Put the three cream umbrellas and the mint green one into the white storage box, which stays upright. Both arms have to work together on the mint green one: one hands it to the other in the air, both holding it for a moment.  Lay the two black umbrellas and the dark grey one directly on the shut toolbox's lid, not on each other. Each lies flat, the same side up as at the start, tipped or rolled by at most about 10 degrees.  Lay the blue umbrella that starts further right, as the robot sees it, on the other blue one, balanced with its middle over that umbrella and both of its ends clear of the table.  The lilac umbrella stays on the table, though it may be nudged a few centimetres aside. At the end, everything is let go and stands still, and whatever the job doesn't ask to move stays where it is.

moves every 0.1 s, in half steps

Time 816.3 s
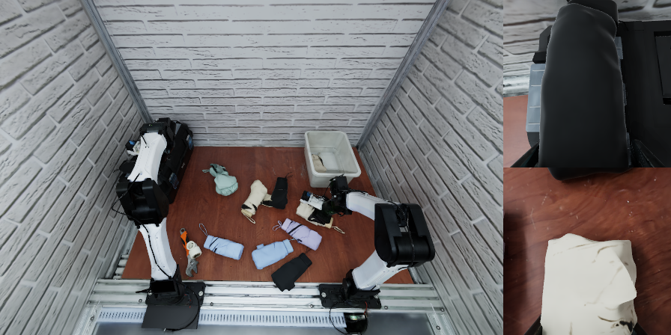C551 R563711352457588520544501590055 L394664383442581507511500599068

R503504498499500498460 L503506500
R500492497 L503496500502500499500
R502482499 L503486500504500499500
R503454500 L501460502511500501500
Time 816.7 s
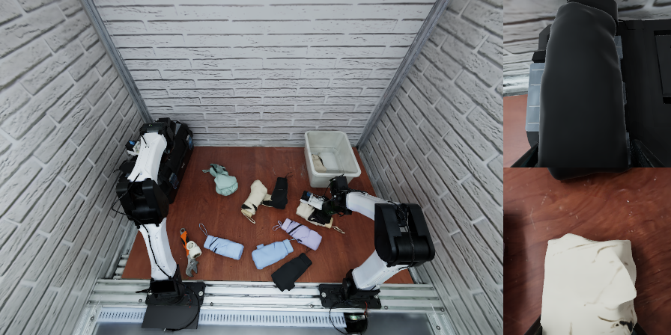C551 R563711352458588520545501590055 L394664383442582507511499599068

R504424505500502500490 L501434502518500504500
R507380515503506500490 L503402500526502508500
R508344530511508504490 L505382496531502511500
R511318544515514506490 L522392486527512512520
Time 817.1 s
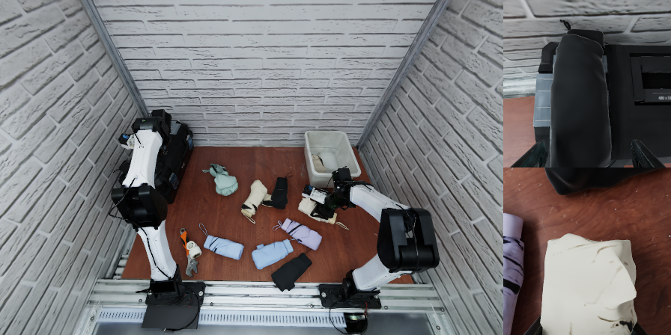C551 R564698354460590519547502588055 L395651383441579518512486598073

R513310543515516506490 L539412475519522515520
R519314538510520507490 L569454462509538516510
R520318533509522508490 L588488460502550516500
R527336545510528507490 L605518460499560516500
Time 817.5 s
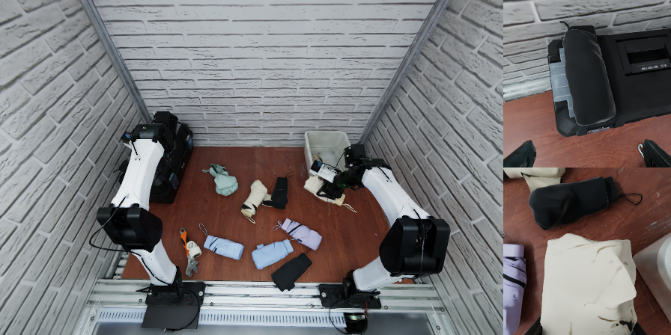C551 R567671363461587530555496583055 L407644373443576533533485593088

R533358556512534509490 L616532467502566516500
R544402584513546507490 L623542466504568512500
R556434606516554508490 L627544468506568511500
R567456633524562505490 L631542467506566508500
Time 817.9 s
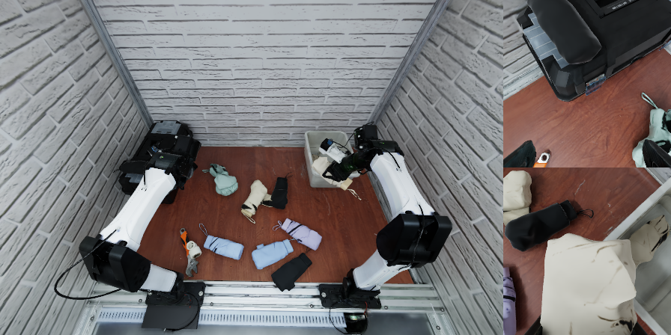C551 R573660376467586540572495569055 L427651362454574550566490575088

R574458655534568502490 L633544463506564505500
R580452673543572497490 L636546457505562504500
R584442682549574495490 L634548451504560502500
R588436687553574490490 L634546445503558500500
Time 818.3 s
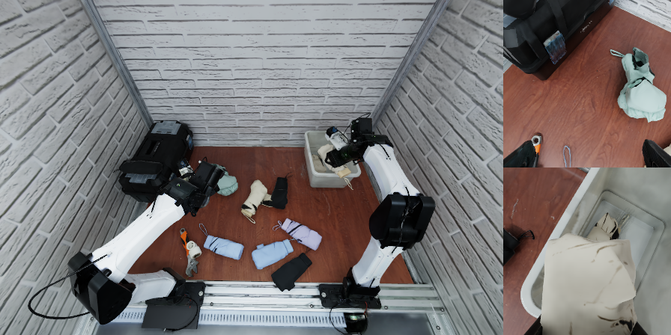C551 R584664397486583553591489540055 L449659352473573563588492546088

R591432687555574486490 L632548439501556502500
R586430671551568484490 L630548433501554502500
R578430654548562484490 L626548428501552502500
R556426616542546486490 L622548422503550500500
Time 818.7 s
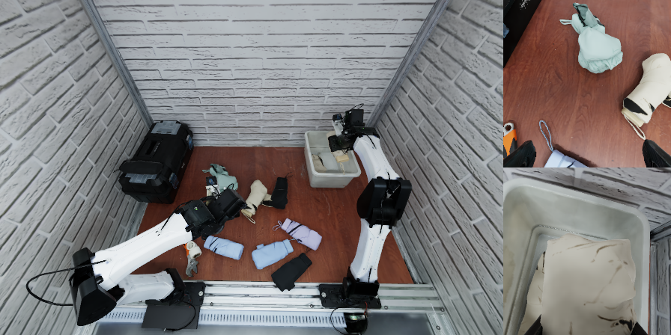C551 R596666421512576563597478508055 L470667339495574567599495513088

R543424586539536488490 L618546420504548499500
R527424552531522491490 L614546415504548499500
R520422535528514494490 L611546415506546498500
R511426524526508495490 L610550410504548499500
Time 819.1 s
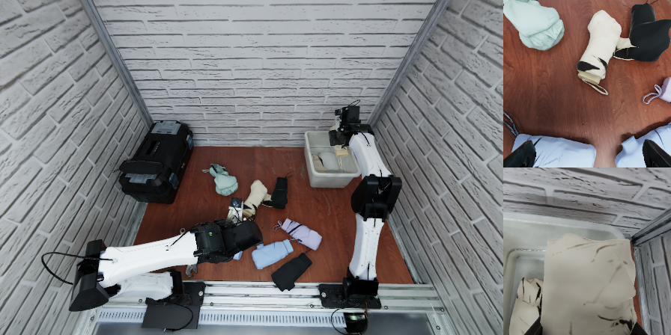C551 R600665427521573565597475497055 L488673322516574565598495481088

R506432521523504497490 L612558409506548501500
R503436520523502497490 L609560406504552502500
R503436520523502497490 L613560404506556501500
R503436520522502496490 L612562399506562501500
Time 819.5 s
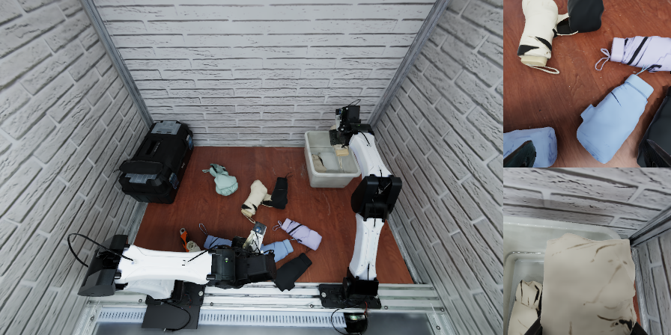C551 R600664428523571566596474495055 L504681306533574559588498452088

R501440517520500497490 L614564395503566500500
R500448513516500498490 L607562403501562502500
R499466506512500499490 L599554412500558500500
R502478499 L577542433500544497500
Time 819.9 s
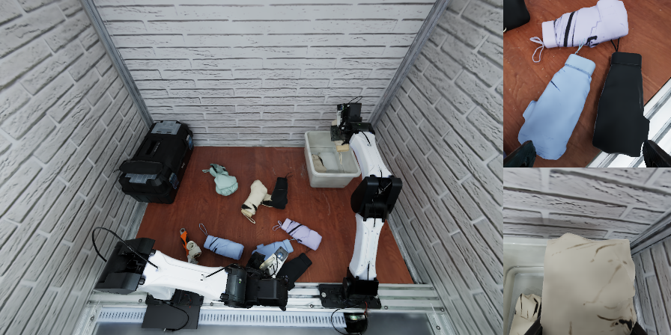C551 R600659431524566571596474493055 L518690292548575546569501428088

R499484496 L561532448500534497500
R500488493 L540522470500522497500
R500494493 L524520482499512498500
R501502494 L516518491499508498500
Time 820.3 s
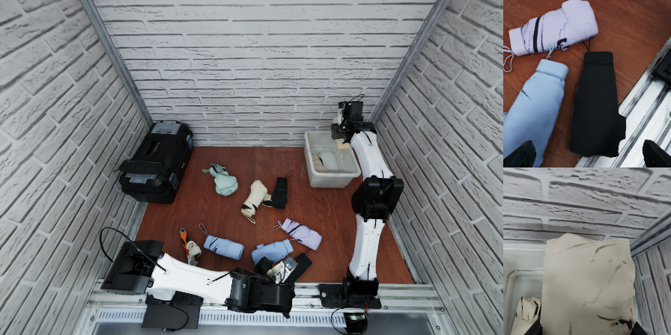C551 R600655430524564573596474492055 L523691288553574541561500421088

R500510497 L511518491
R499514498 L510520493
R500512500 L506520495
R500510500 L505518496
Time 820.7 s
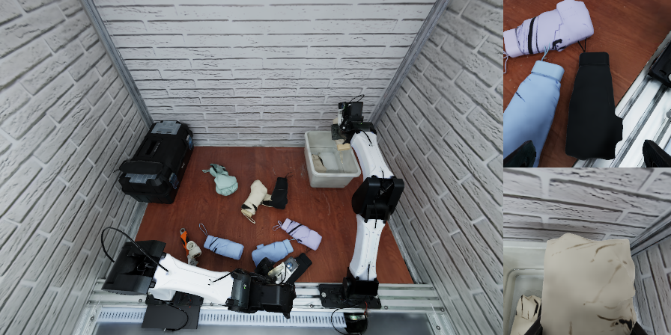C551 R600656430524565573596474492055 L524692287554574540560500420088

R500506500 L502512496
R500506500 L503504498
R500506500
R500506500
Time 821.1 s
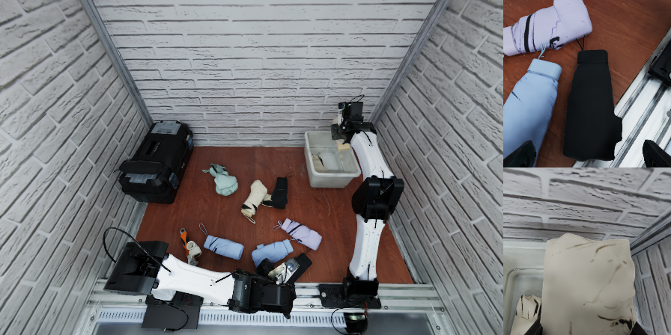C551 R600656430524565573596474492055 L524693287554574540560499420088

R500506500
R500506500
R500506500
R500504500
hold
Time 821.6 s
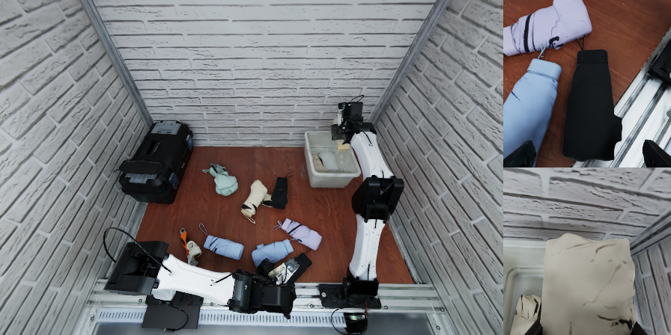C551 R600656430524565572596474492055 L524693287554574540560499420088

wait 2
R500510500497500500490 L504506502
R500520500496500501490 L511512504500502500500
R500548500488500501490 L519524508500504500500
R500574500482500503490 L527530512499506498500
R500610500474500502490 L532538516500506497500
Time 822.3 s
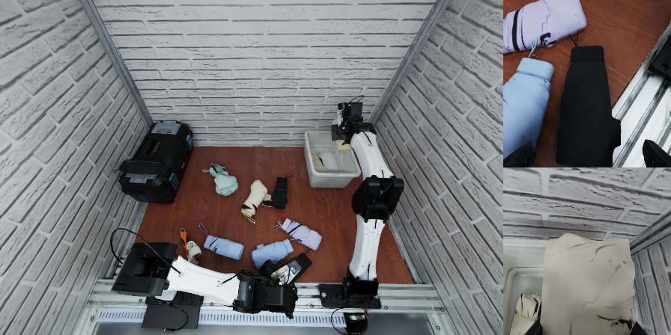C551 R600658430524566572596474492055 L526698287554575538557500418088

R500646500465500504490 L537546522500506497500
R500674497464498505490 L539548521499506496500
R500682493464500505490 L540546522499504496500
R498666491474500505490 L537536519500502493500
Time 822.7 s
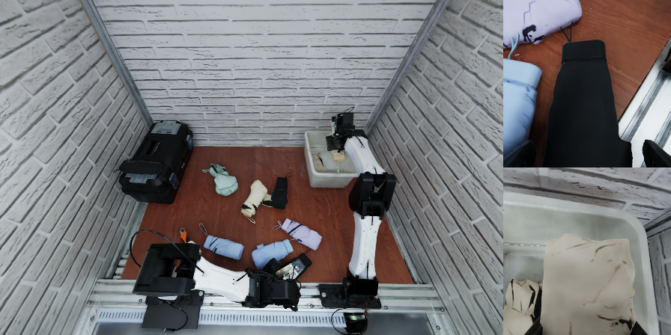C551 R600679429523576560596474497055 L530707290553576537556502417088

R501642502485500504490 L536530518500502493500
R500622507494500502490 L535516516500502490500
R500608513 L532508516500500490500
R500588513 L528498514500500490500
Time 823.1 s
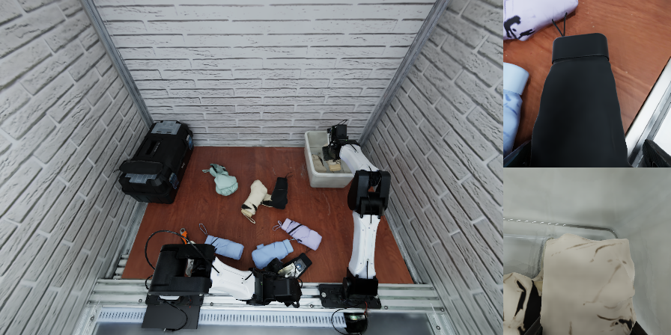C551 R600695428523579557596474498055 L533713292553576537555502416088

R500576510 L523494510498500491500
R500558510 L522490509498500491500
R500548507 L519490508500498493500
R498542504 L516490508
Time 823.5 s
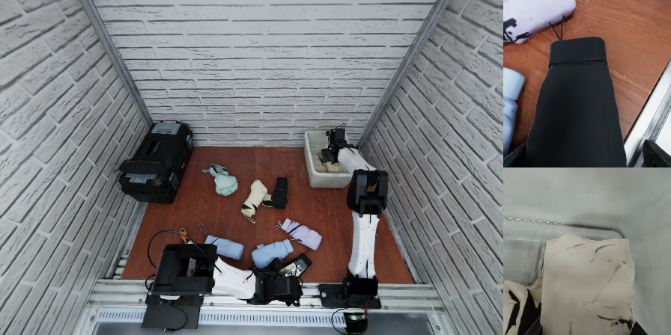C551 R600698429523577559596474497055 L534713292555576536555501416088

R499542498495500504490 L513490507
R499544496492500503490 L513488507
R498544494492500503490 L513488507
R498544494492500503514 L513490507501498494460
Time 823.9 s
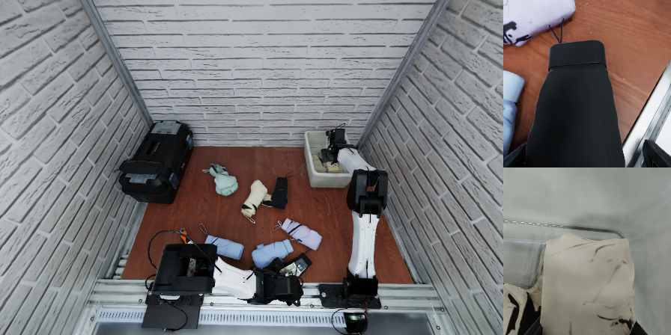C551 R600699430523577559596474497055 L535713292555575537555500416079

R498540494492500503513 L509492506500500497460
R499530496494500502512 L504498502499500498460
R500520493 L503498500500500500460
R498518491494500502500 L503496500500500500460
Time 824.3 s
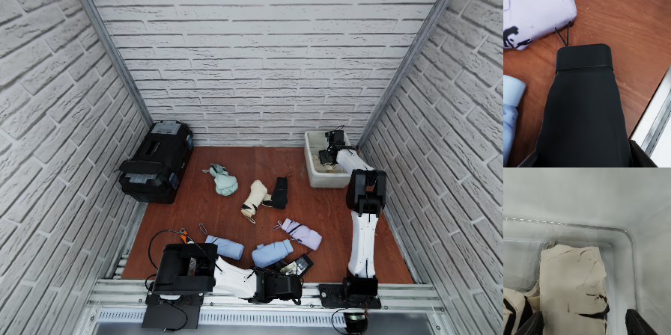C551 R600701430523577559597474497066 L535713293556575537555500417060

R500516490494500502500 L503496500500500500460
R501506492494500502500 L501486502
R501494492 L501476502
R501466492 L501448502
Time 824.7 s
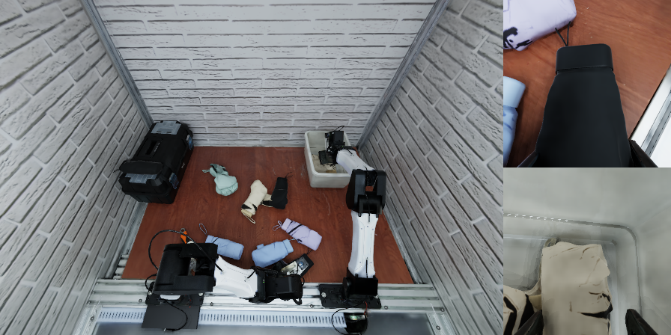C551 R600702429522578558597475497066 L536712293555575536555500417060

R501436494 L500422500
R499400496 L492390506501498494490
R499376496 L487364515501496492490
R485368481500502500500 L462368536501488492490
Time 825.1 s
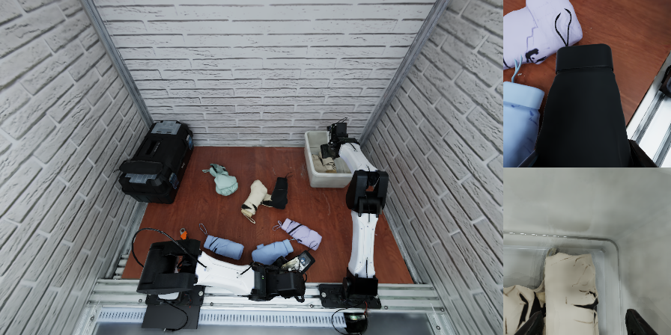C551 R600690431522578559597475497066 L535700294555575537556500417059

R469372466501504502500 L436384554501484494490
R438386442498508504521 L400412577502476499490
R411372427502512506521 L377432589503472500490
R391360420508516507512 L359448593502470503490
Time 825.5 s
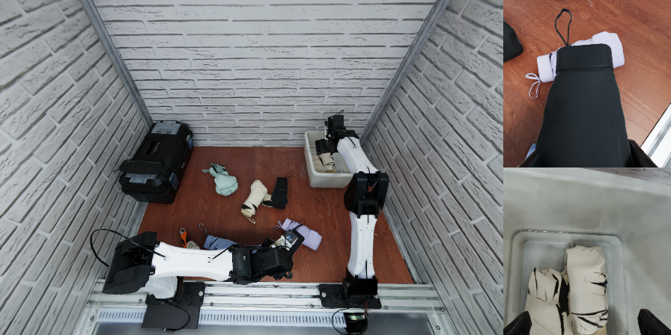C551 R590679426520580556597478496087 L522685307552573544567498425059

R383364410508520507500 L357454592501470504490
R385404402502524509500 L361452589502472503490
R388444397494526509500 L367452587501474502490
R392484392490528510500 L368454584501476502490
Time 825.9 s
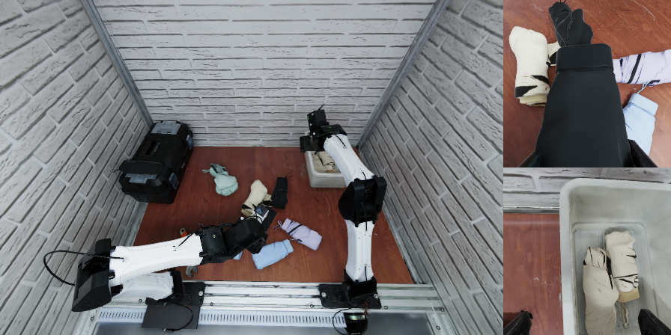C551 R567668414519581556598484489087 L501676325543572555580498440059

R393502390490530510500 L368458581500476503490
R394508392493530510500 L371460579501478504490
R397504398496530511500 L377456576500480503490
R399504404499530511500 L386446578503482500490
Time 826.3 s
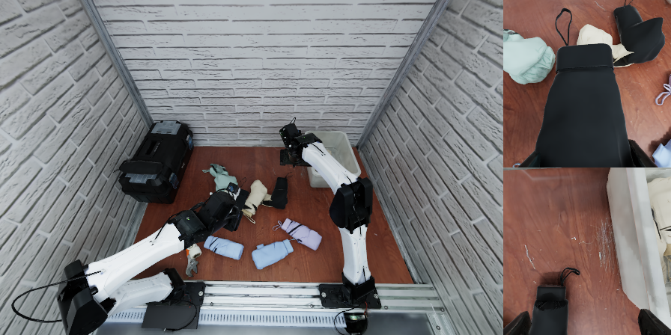C551 R545677399519586547598488482087 L478672341528575560591500458059

R400504405500532510500 L394432581505484496490
R401510407500532510500 L398424583508484494490
R401518407499530508500 L399424585509484496490
R402532409495530506500 L400432587508486497490
